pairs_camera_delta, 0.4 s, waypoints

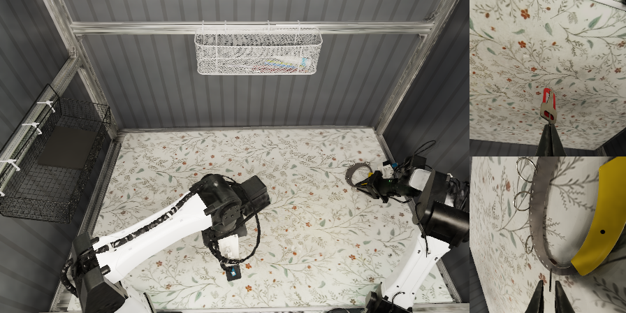R 457 110 1009, -52 8 85, 64 69 32, 13. L -30 204 712, -4 50 86, -97 18 -15, 2. Camera 884, -1 -63 -77

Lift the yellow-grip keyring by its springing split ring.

R: position x=+0 y=+3 z=+2 rotation rx=-0.1 ry=+0.1 rz=-0.1 grip=-1 | L: position x=+0 y=+0 z=+0 rotation rx=-0.1 ry=-0.1 rz=+0.0 grip=-2
